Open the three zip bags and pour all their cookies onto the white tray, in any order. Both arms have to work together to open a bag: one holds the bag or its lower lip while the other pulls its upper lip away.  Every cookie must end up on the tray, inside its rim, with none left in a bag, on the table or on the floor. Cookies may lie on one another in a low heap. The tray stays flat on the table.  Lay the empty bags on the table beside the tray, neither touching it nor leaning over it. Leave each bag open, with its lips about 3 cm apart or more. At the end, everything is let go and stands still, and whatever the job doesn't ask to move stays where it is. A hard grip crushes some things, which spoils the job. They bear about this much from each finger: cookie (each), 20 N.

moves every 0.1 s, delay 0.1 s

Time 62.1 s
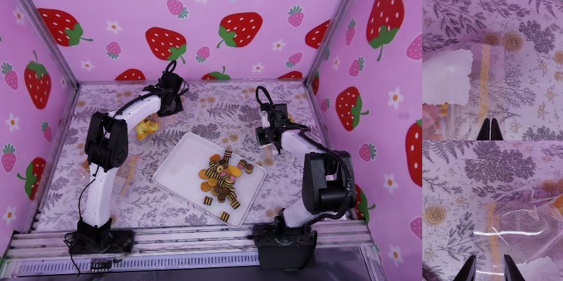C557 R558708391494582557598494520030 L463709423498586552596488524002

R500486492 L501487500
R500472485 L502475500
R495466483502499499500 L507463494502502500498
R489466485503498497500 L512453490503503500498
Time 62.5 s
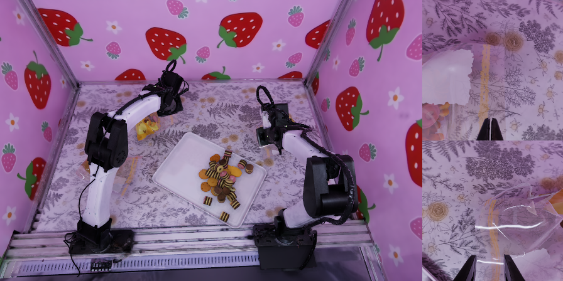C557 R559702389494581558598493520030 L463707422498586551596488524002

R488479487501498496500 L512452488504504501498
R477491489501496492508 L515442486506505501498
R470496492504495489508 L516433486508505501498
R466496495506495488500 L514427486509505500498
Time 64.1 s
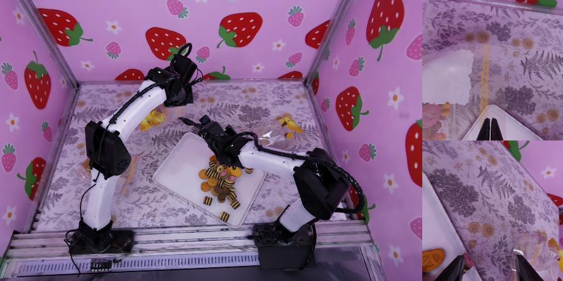C557 R515695381507560580571441538057 L476677411503584555599490510002

R463493503512495487506 L499499502
R463492503513495486506 L502507503
R464492503512495487500 L502509502
R462493502512495486505 L503508502
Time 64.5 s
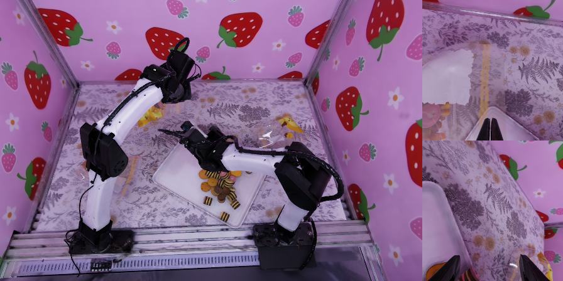C557 R503694381507551586559428538063 L475675411502582557599490510002

R461492502513494486505 L503508502
R464493501512495487500 L502508502
R461493499512494486506 L502508502
R459493500512494485506 L502508501
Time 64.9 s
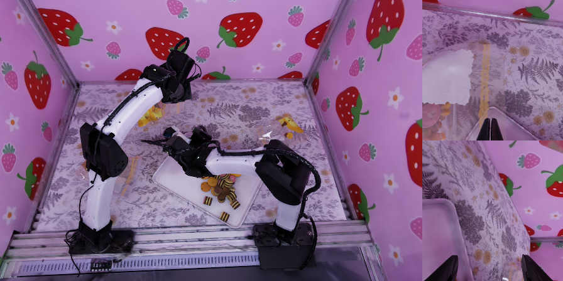C557 R491693381506542591545418535069 L475674411502582557599490510002

R462493500511494487500 L502508501
R461494499511494486506 L501508500
R460494498512494485506 L501506500
R461495499511494487500 L500502499
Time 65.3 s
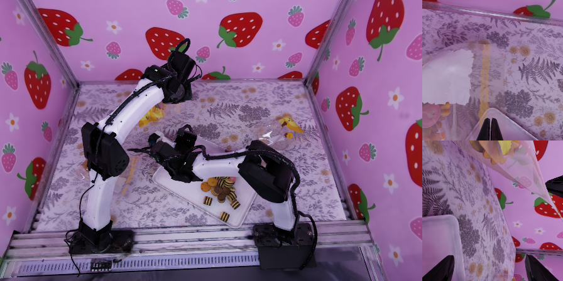C557 R478692380504532595530409529077 L476676412502583556599491510002

R459496497511494486506
R458495497512493486506
R460494497511494488500
R458495496511493487506
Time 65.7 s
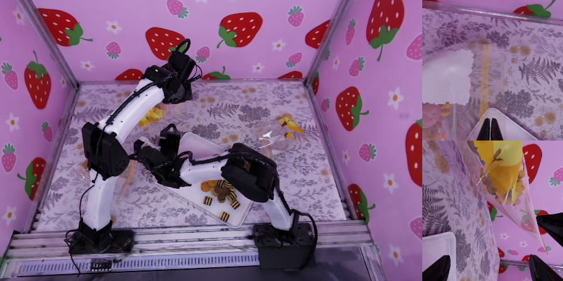C557 R467692380500523597516404523083 L476676412502583556599491510002

R459494497511493487506
R461494497510494488500
R473497496508496491500
R477497495507496493505
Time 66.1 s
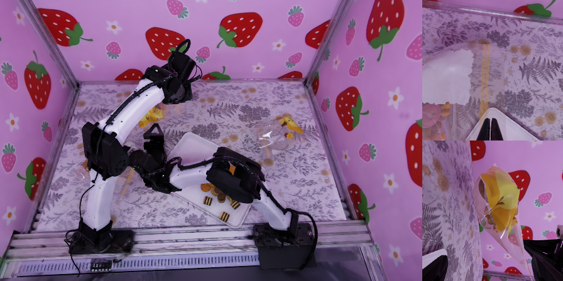C557 R454690379494514599500401514088 L476677412502583556599491510002

R479498495506497494505
R478500495505497495500
R480502495504497495500
R483504494504497496500
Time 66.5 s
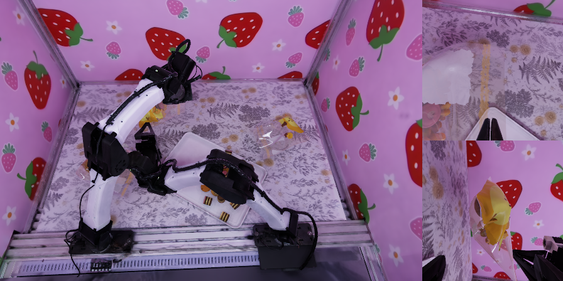C557 R450689379492509599495401509092 L476677411502583556599491510002

R485505495503497496500
R485505495503497497500
R485505494503497497500
R484505494503497498500
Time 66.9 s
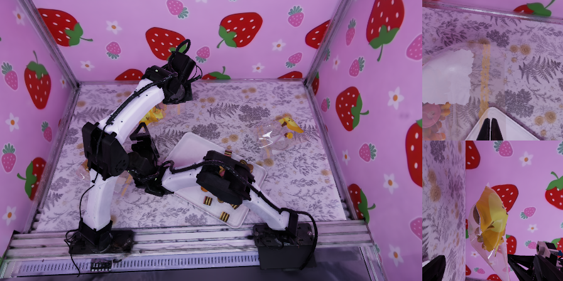C557 R447688379491507599489401505092 L476677411502583556599491510002

R486506494502497499500
R489507494501497500500
R492507494
R492507494
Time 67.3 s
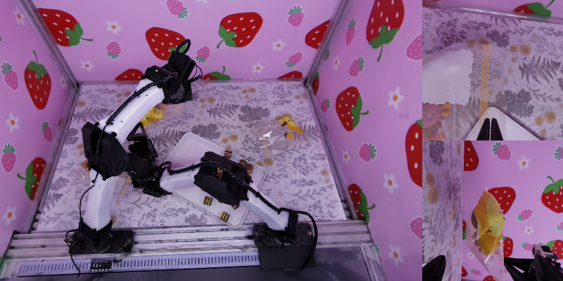C557 R445688379490505599487401504092 L476677411502583556599491510002

R492507494
R492507494
R493507495
R496505497
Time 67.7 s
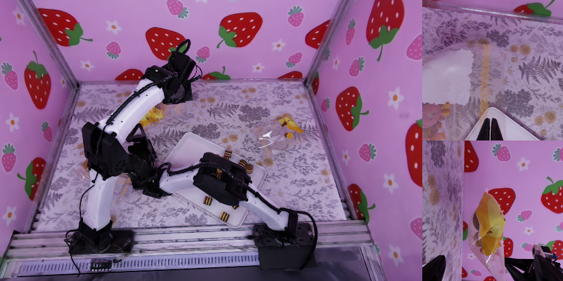C557 R444689378489505599487401504092 L476677411502583556599491510002

R498502499
R500499501
hold
hold
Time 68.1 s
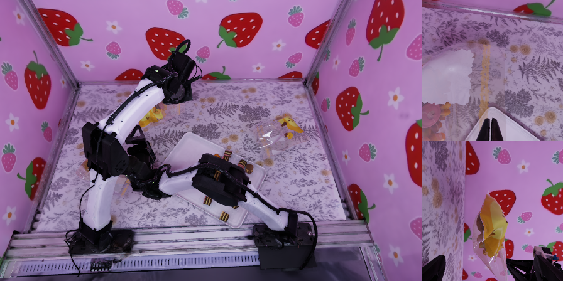C557 R443690377488505599488401503092 L476677411502583556599491510002

hold
R502502515507498501500
R504504529514496502500
R502504539515495501500
R505500548514497500500
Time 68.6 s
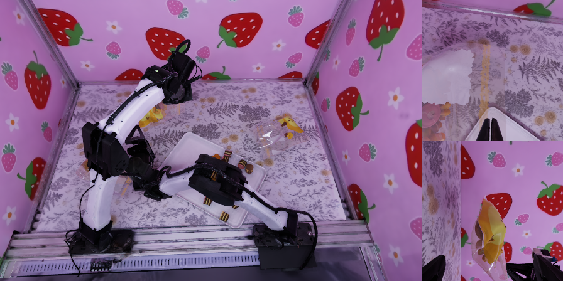C557 R442694382484498599489401496092 L476677411502583556599491510002

R500486547510497502500
R494476541507497503500
R492480532504497502500
R493492527502497499500
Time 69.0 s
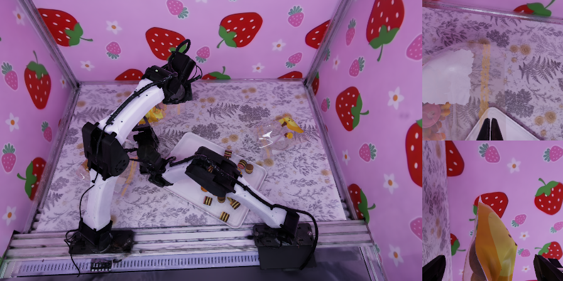C557 R443688398485488598495401487092 L476677411502583556599491510002

R494506517499498495500
R496514509498498493500
R498513504498499494500
R500509504498499495500
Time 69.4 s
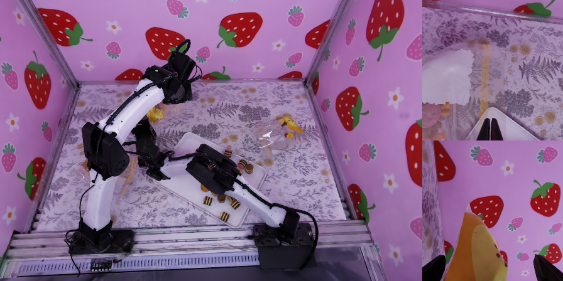C557 R440688400483487598494401486092 L476677411502583556599491510002

R501508504499500496460
R501508504499500496460
R502507504499500497460
R502500503500500499460
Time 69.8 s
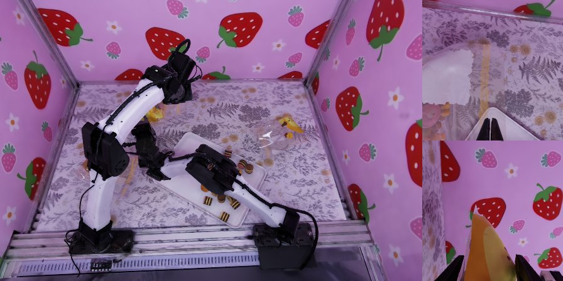C557 R440690401482489598491401487046 L476677411502583556599491510002

R502498501500500500460
R502498501500500500460
R502498501500500500460
R502498501 L497495500500499494498
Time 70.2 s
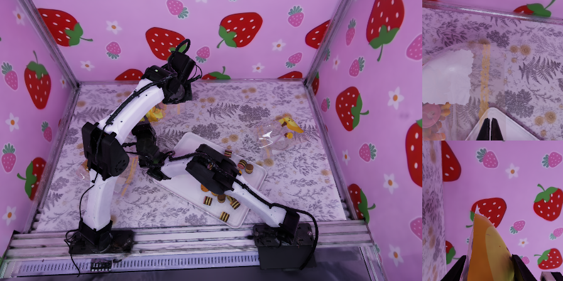C557 R440690401482489598491401487046 L476676412502583556599491510002

R502498501 L494489500501499488498
R502497501 L492483499501499484498
R502494501501501503490 L492479500502499483498
R505491501501502506490 L495478500502499484498
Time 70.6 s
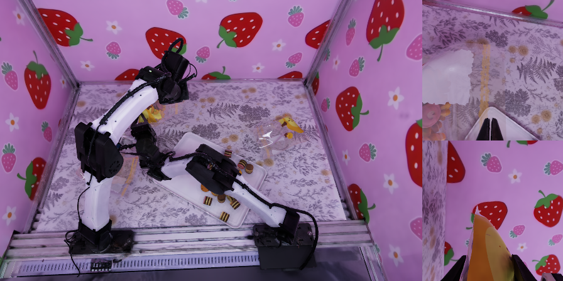C557 R438692400478491597483402487045 L473676411509582556598482510002

R507491501500503509490 L499481500502499487498
R508490502500503511490 L500480500502499487498
R508489502501503511490 L499478500502498486498
R508489502501503511490 L497475501503498485498
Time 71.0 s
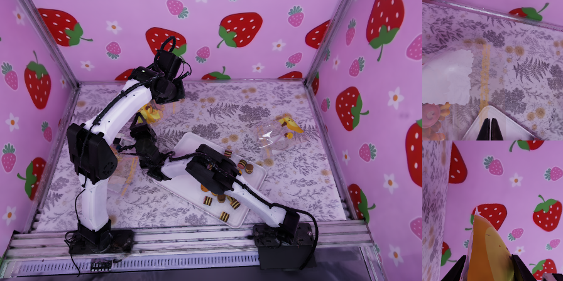C557 R438693400477492597481403487045 L472675411513582556597478509002

R507489502501503511490 L496474501503497484499
R506491502501503506460 L496477502503496485499
R505494502500503503460 L496483503502496488499
R505495502500503501461 L497486504501495491499
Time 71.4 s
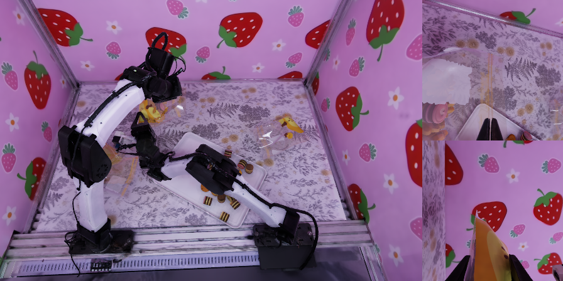C557 R439691400479489597491401487038 L472670410523579557594467507002

R503496502500503499463 L497489504501495493499
R503496501500502499463 L496489504501494494499
R502496501500502499463 L496489504501494494499
R501497501 L495489504501494494499
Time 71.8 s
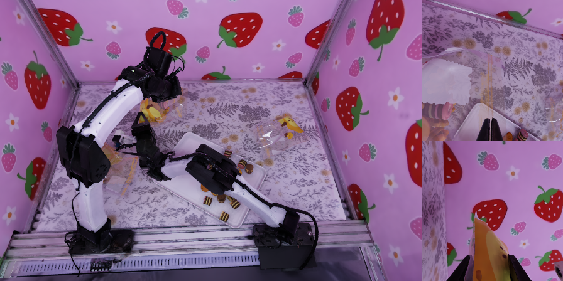C557 R440691400480489597491401487038 L472670410525579557594466506002

R501496501 L495490504501494495499
R500497501 L496491503501495496499
R500497501 L498493502501496497499
R500497501 L499495500
